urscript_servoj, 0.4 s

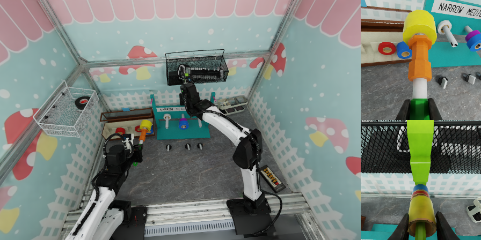R joints 35 118 116 -23 31 13, 536 -44 320, 93 0 -37, 0 -100 2, 32. L joints -10 43 28 -12 7 -8, 287 235 189, 84 -27 -47, -19 -96 20, 21. Camera -96 34 852, 64 -3 -77, -7 -100 -1
servoj([0.6096, 2.0677, 2.0319, -0.4043, 0.5436, 0.2222]) # right
rq_move(167) # right
servoj([-0.1829, 0.7573, 0.4815, -0.2131, 0.1185, -0.1472]) # left
rq_move(198) # left

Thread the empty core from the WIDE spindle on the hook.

rq_move(196) # right
servoj([-0.1960, 0.7377, 0.4905, -0.2160, 0.0973, -0.1536]) # left
rq_move(255) # left
